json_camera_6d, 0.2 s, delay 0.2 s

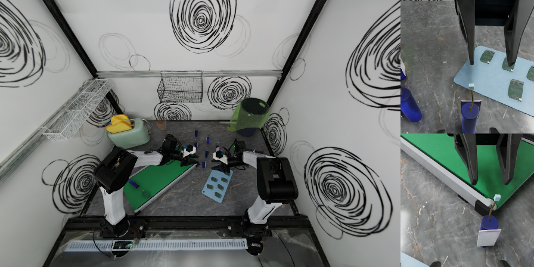R 80 186 771, -88 25 40, 8 -76 64, 45. L -23 158 790, 93 25 26, -2 75 -66, 35. Camera 801, 0 -64 -77
{"right": {"position": [0.080, 0.186, 0.771], "rotation": [-0.464, -0.599, -0.652, 0.078, -0.761, 0.644], "gripper": 0.045}, "left": {"position": [-0.023, 0.158, 0.790], "rotation": [0.361, -0.607, -0.708, -0.024, 0.753, -0.657], "gripper": 0.035}}

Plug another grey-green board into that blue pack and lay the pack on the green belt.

{"right": {"position": [0.082, 0.243, 0.740], "rotation": [-0.663, -0.586, -0.466, 0.181, -0.730, 0.659], "gripper": 0.037}, "left": {"position": [-0.023, 0.158, 0.790], "rotation": [0.361, -0.607, -0.708, -0.023, 0.753, -0.657], "gripper": 0.036}}
